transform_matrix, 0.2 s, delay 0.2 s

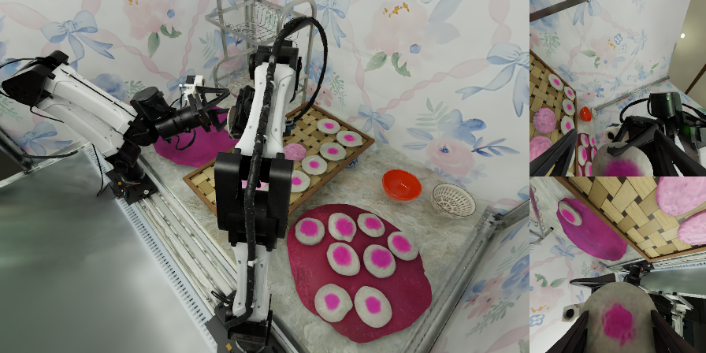R 256 42 258, -20 65 -74, -73 -60 -33, 66. L 280 100 277, 88 -42 23, -35 -24 91, 92. Camera -20 -375 672, 41 46 -79, 74 -67 0
right matrix: 0.654 -0.730 -0.197 0.256 -0.474 -0.598 0.646 0.042 -0.589 -0.330 -0.738 0.258; gripper: 0.066
left matrix: 0.331 -0.348 0.877 0.280 0.875 -0.235 -0.424 0.100 0.354 0.908 0.227 0.277; gripper: 0.092

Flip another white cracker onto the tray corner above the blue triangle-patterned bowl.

right matrix: 0.816 -0.561 0.138 0.191 -0.573 -0.755 0.319 -0.005 -0.075 -0.339 -0.938 0.232; gripper: 0.054
left matrix: 0.246 -0.325 0.913 0.279 0.904 -0.263 -0.337 0.144 0.350 0.908 0.229 0.265; gripper: 0.093
